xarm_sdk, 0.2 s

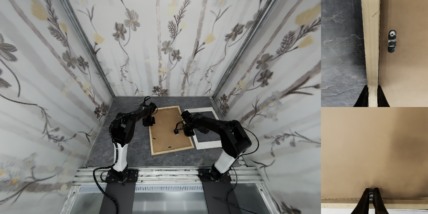R 282 -165 27, -1 2 -100, 99 15 -1, 8. L 361 148 27, -2 0 -100, 15 -99 0, 14. Camera -55 61 802, 63 -1 -77, -1 -100 1
right.set_servo_cartesian([281.8, -164.7, 26.7, -179.5, -1.1, 98.6])
right.set_gripper_position(70)
left.set_servo_cartesian([361.0, 148.2, 27.2, 179.9, 0.9, 8.7])
left.set_gripper_position(123)

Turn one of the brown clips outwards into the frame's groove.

right.set_servo_cartesian([283.6, -164.5, 25.6, -179.5, -0.9, 98.3])
right.set_gripper_position(0)
left.set_servo_cartesian([360.8, 148.3, 27.2, 179.8, 0.9, 8.7])
left.set_gripper_position(0)
